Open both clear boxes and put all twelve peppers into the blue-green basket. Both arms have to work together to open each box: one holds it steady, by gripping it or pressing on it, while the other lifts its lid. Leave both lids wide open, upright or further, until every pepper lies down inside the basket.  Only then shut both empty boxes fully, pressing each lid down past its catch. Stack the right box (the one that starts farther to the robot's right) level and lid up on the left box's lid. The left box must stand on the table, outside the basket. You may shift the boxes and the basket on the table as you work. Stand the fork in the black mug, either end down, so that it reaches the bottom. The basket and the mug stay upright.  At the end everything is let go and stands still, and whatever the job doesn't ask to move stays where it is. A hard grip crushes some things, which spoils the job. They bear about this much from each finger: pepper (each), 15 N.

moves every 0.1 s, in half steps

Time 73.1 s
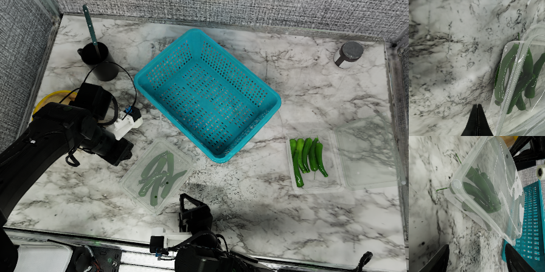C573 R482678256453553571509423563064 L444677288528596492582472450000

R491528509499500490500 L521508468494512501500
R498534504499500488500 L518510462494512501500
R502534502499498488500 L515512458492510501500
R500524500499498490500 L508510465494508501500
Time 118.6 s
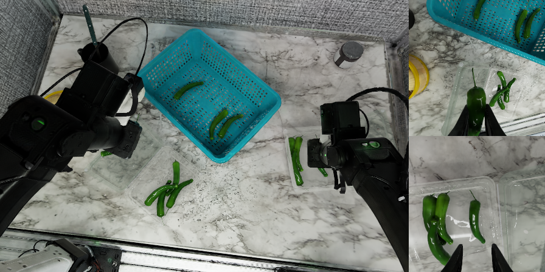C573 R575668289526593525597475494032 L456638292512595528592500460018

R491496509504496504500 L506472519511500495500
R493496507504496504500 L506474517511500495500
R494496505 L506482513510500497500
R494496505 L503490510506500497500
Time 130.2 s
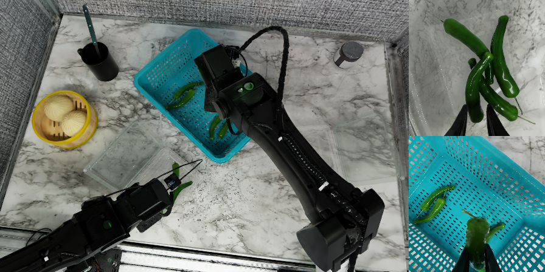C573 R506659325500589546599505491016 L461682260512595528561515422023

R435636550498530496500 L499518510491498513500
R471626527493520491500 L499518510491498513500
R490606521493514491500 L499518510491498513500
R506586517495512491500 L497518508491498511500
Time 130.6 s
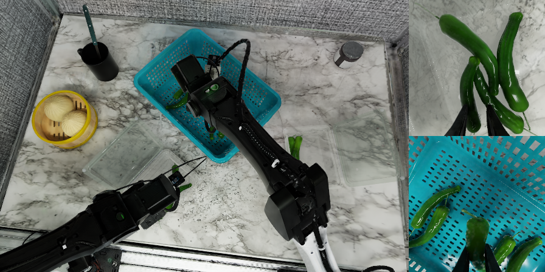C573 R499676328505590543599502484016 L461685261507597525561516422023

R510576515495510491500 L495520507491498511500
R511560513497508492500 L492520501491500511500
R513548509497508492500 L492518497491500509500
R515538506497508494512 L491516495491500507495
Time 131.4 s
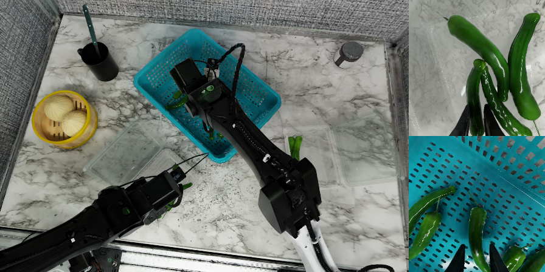C573 R499681330507591541598500482027 L461686263503596527562520424017

R512522503500504496500 L496516486488502503500
R506506503 L496514486488502503500
R504500502 L496514486488502503500
R504500498 L496514486488502503500
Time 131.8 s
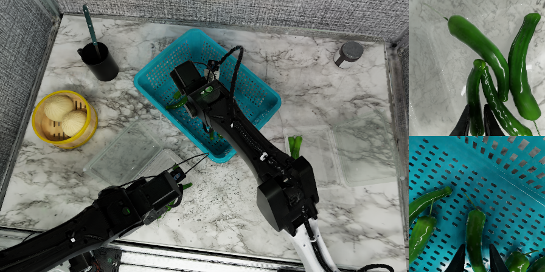C573 R499684330509590542598499481027 L461686264502596527561520424016

R504502496 L496514486488502503500
R502498498 L496514486488502501500
R500494498 L498514486488502501500
R500492500 L498514484488502501500
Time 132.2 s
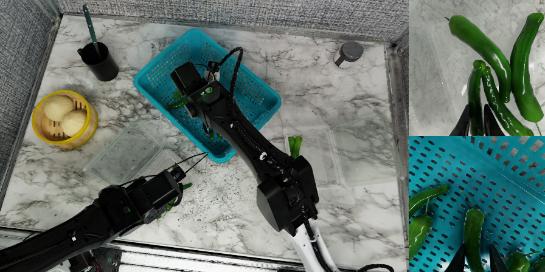C573 R500685330510591541598498481027 L461686264502596527562520424016

R500494500 L498512484488502501500
R500492500 L498512484488502501500
R500492500 L496510484490502501500
R498492500 L498508484490502501500
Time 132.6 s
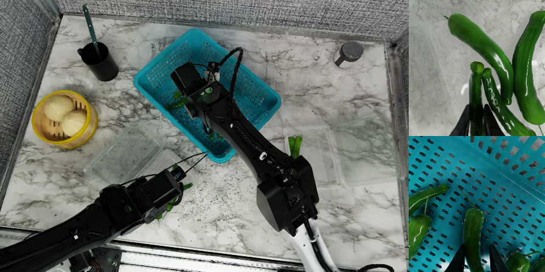C573 R500685330510591541598498481027 L461686264502597526561519423016

R498492500 L498506484490502501500
R498492500 L498506484490502501500
R500492500 L498506486490502501500
R500492500 L498506486492502501500
R500492500 L498506486492502499500
R498492500 L500506486492502499500
R498494500 L499506488492500501500
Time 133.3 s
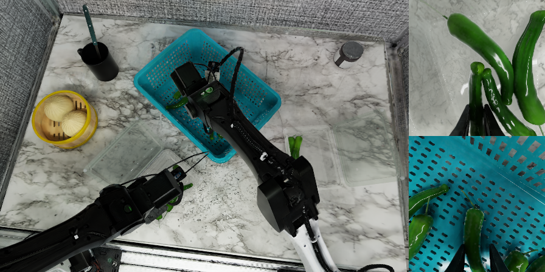C573 R500685330510591541598498481027 L461687264502597525561519423016

L498506486492502501500
L496506486492500501500
L499506488492500501500
L497506490492500501505
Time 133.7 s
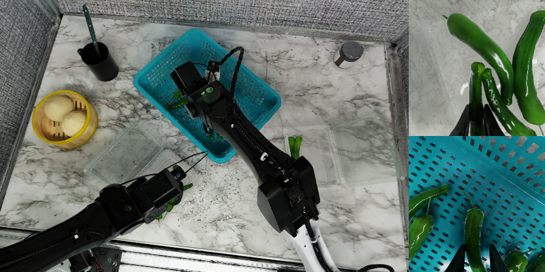C573 R500684330510591541598498481027 L461687264502597525561518423017

L497504490494500501505
L497504490
L496498498
L494498501
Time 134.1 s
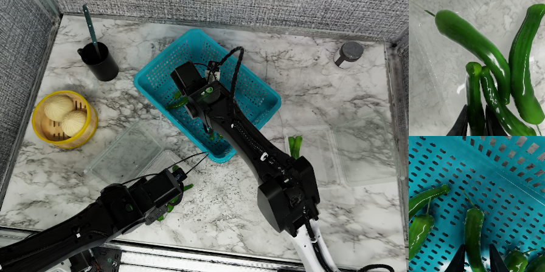C573 R500684330510591541598498481027 L461688262503598521561515422020

L494498501
L494502501500500504500
L494506501499500506500
L494506501499500506495
L494506501499500506495
L494506503
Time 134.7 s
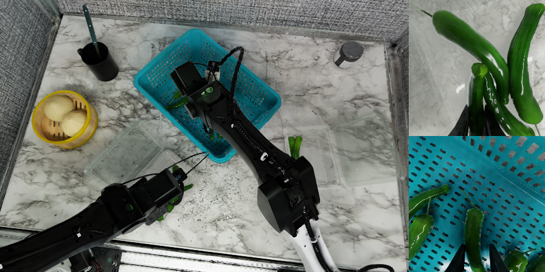C573 R500684330510591541598498481027 L461688262503598521561514422018

L492504503
L492504503
L492504503
L492504503
L492504503
L492504503
L492504503
L492504503
L492504503
L492504503
L492504503
L492504503501500506505
L492504503501500506505
L492504503
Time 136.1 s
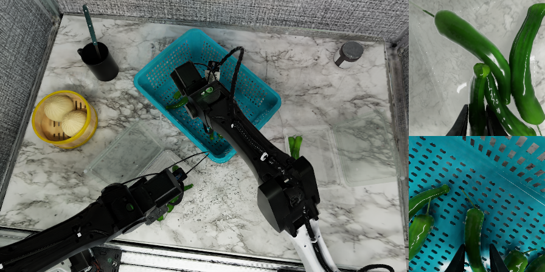C573 R500684330510591541598498481027 L461688262503598521561515422021

L494506501
L494506501
L494506501
L494506501498500504495
L494506501498500504495
L494506501
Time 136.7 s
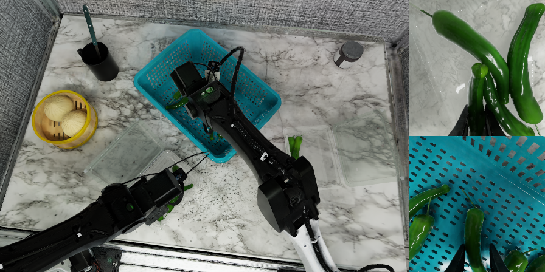C573 R500684330509591541598498481027 L461688262503598520561514422018

L494504501
L494504501
L494504501
L494504503
L494504503
L492504503
L494504503
L492504503
L494504501
L494504503
L494504501
R498476498502500502500 L496488500506502497500
R495450494505498506500 L498472498511502491500
R524414483507498507500 L502446496520504478500
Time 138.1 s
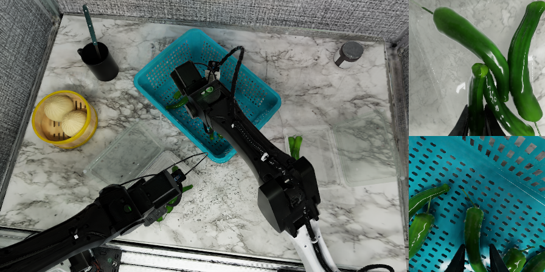C573 R500684329510591541598498481027 L461687261503598520561514422018

R553382474509500509500 L510420497528506465500
R590372462507498511505 L511410491528510461500
R613380467510498513505 L508410483524512463500
R631410463508494515500 L502400502513506474500
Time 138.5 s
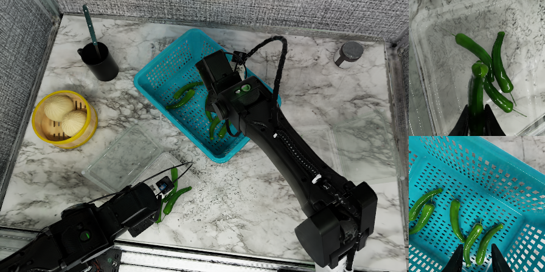C573 R515661323504589545598506479032 L460674258523592531560512421018

R632434461508490515500 L503386524506498483500
R632460457508486517500 L504366558499488490500
R632470457512482519500 L505352582495482492500
R637500448510486515500 L495364599490480497500
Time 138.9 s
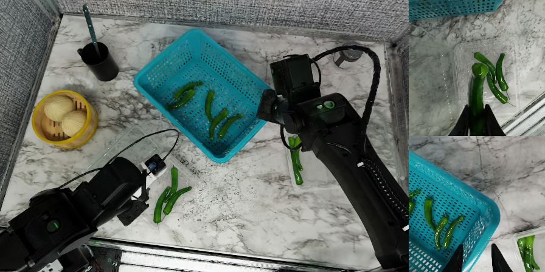C573 R542653314497588547597515479032 L461654267525592531568506427018

R641524444510490513500 L488380606486478500500
R622560438499496510500 L482404607488480499500
R602584436491502507500 L482418605490480497500
R561582453489500505500 L485440586496486496500
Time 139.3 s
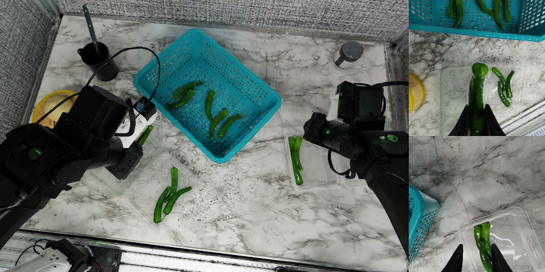C573 R565659303496589545594518472032 L458641284521594527577501436018

R532570462488498503500 L488452574500488496500
R508538485496494502500 L495468541504496498500
R500520496500494502500 L500474522506500497500
R494512501502494502500 L501478512508502497500
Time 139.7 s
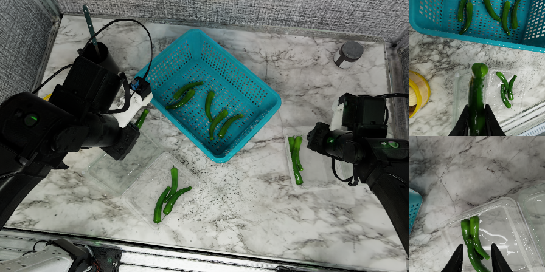C573 R569666298496592540594517471032 L457638291519595523580498440018

R494512499 L504476514510500497500
R496514498 L504476518512500497500
R496514496 L506476519514500496500
R496512496 L504478520512500497500
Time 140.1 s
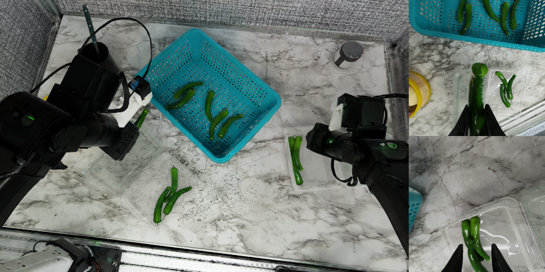C573 R568667298495591540594518472032 L457636292520595524580498440018

R498506498 L504484516510500497500
R498502500 L501488512508500497500
L499494508
L498498504
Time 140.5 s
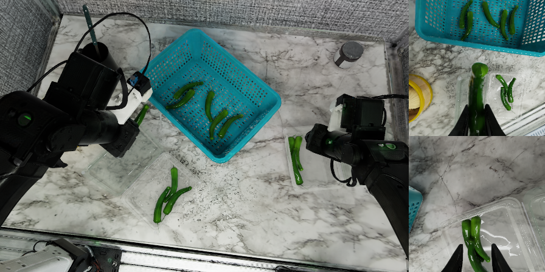C573 R568668298494591541594518473032 L457635293521594527580499440018

hold
hold
hold
hold
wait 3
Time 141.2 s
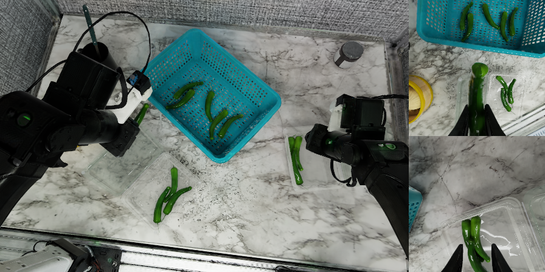C573 R568668298494591540594518473032 L458635294522594528580499440018

hold
hold
L498504498
L498504498
hold
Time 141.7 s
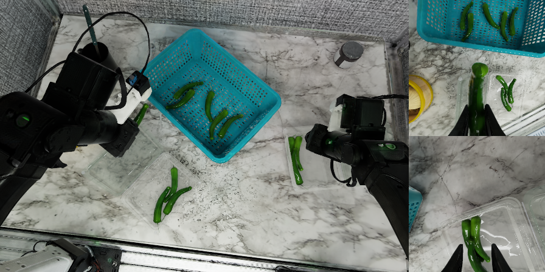C573 R568668298494591540594518473032 L457635294522594528580499440018

hold
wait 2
R493510493496498500495 L519502522504500500500
R487518487494496501495 L537504546508502497500
R482532486488496501495 L569520581510504497500
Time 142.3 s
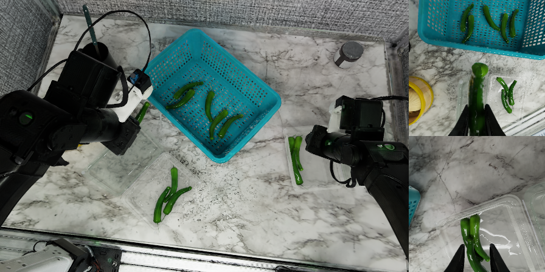C573 R568669298494592540594518473028 L458635295522593529580500440018

R479540488486494500495 L597534610509506495500
R479550494484494500495 L614552624511508493500
R483560496480496500500 L617560626513506492500
R488558497480496500500 L606572617513502492500
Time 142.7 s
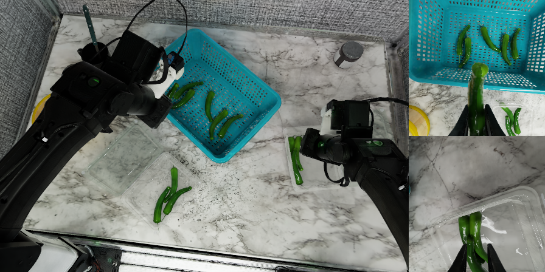C573 R566675296493594532595516473022 L473646313524592530577501436018

R488550501484496500500 L599582612513500492500
R488538503488496499500 L577604598506498495500
R489528507490496501500 L562622588500498500500
R489524509492496501500 L544626568494496503500
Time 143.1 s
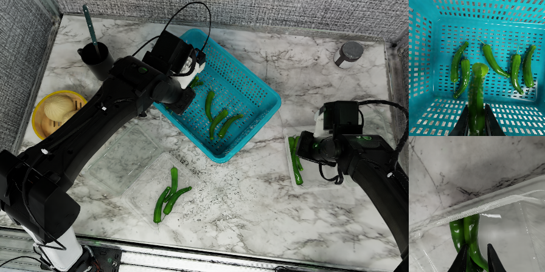C573 R565681294493596525595514473022 L482661325524592530577501436018

R489522511494496501500 L532622553491496505500
R487522513494496501500 L522598538491496505500
R487522513494496501500 L519578530492496505500
R487522513494496501500 L516564520494498503500
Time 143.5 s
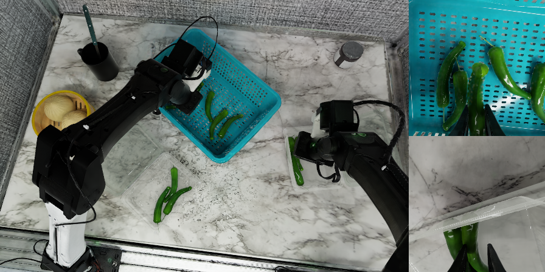C573 R565685294493597522595513473022 L485679330520595524577500436018

R487522511494496501500 L516558514494498503500
R489520511494496499500 L513544511
R491518509 L513530509
R493516507496498498495 L511518507498498500512
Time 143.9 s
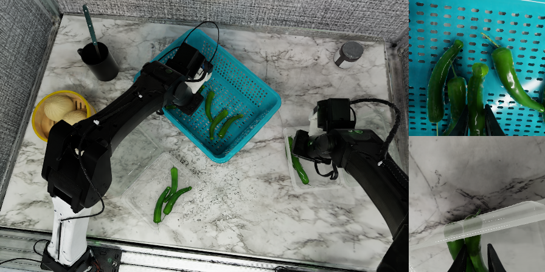C573 R564686296491597521595514474021 L486685331518596522577500436020

R494514503496498498495 L511512507500498500512
R496512502496498498495 L511514505498498500507
R498510502 L508518503
R498508500 L504516504
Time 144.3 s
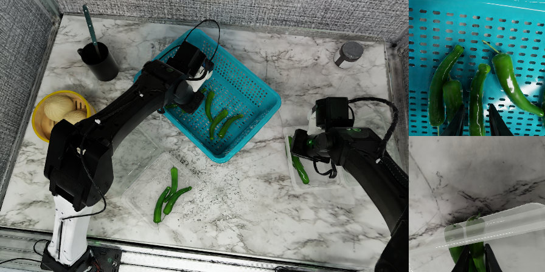C573 R563686296491598520596514474017 L487685333519596522578500437029

R500508498 L500514500
R500508496 L500506498
R500508496
R500508496
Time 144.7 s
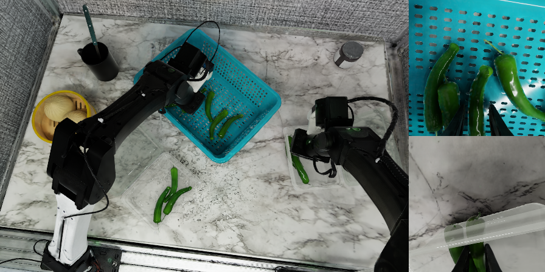C573 R563686296491598520596514474017 L487686333518596522578499438029

R500508496
R500508496
R500508496
R500508496
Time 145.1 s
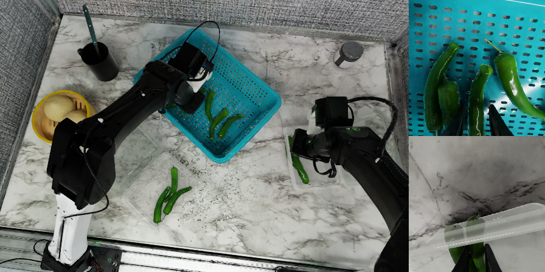C573 R563686296491598520596514474017 L486686332518596521578499438029

R500508496
R500508496
R500508496498500500505
R500508496498500500505
R500508496
hold
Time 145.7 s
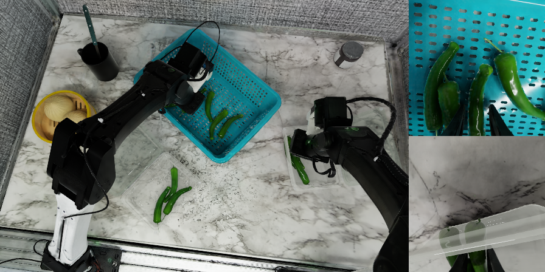C573 R563687296492598519596513474020 L486686332518596521578499438029

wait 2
R500504498
R500508498498500500500
R500508498498500500495
R500508498498500500495
R500508498
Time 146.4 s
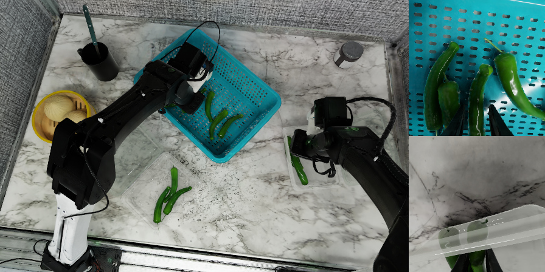C573 R564687296492598519596513474018 L486686332518596521578499438029

R498508498
R498508498
R498508498
R498506498
R498506498
R498506498
R498506498
R498508498
R498508496
R498508498
R498506498
R500492498502500500500 L500478498504500498500
R502478498506502501500 L498454498508498495500
R506454497514502500500 L496412480513496490500
R510428497522504502500 L496372460519494488500
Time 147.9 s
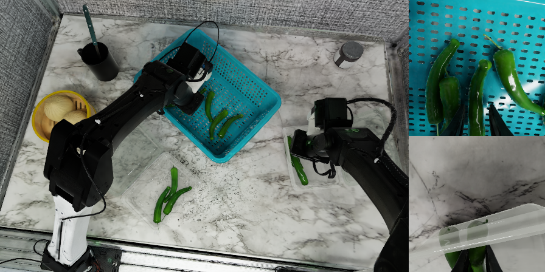C573 R564686296492598521596513474017 L485683330518596522579499438029

R514404496528504501500 L491340437522488481500
R520390498532506498500 L492328424526482477500
R511396495526500497500 L477356402519468474500
R503408488517496494500 L466384391513456470500
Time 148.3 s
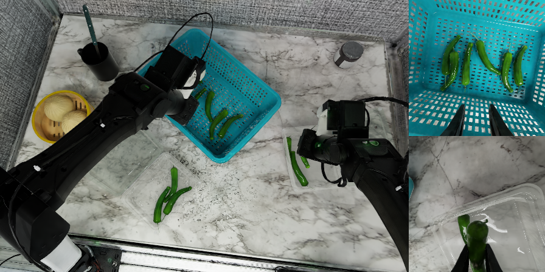C573 R564673295493594533596516476017 L484659316525591534583498445029

R487424487509488489500 L456436374503446470500
R475424493504482485500 L451468367498440468500
R454422505504472483500 L450506361493442471500
R449424510502470482500 L454526360491448473500
